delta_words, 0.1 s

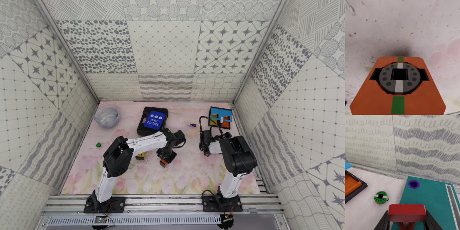R 362 814 433, 91 26 32, 33 0 -94, 45. L -35 838 327, -7 99 -8, 81 1 -58, 38. Camera 878, 0 78 63, 100 -1 0

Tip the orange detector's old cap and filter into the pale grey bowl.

R right 0 close 11 L right 3 up 19 away 3 tipaway 1 tipright 1 close 12
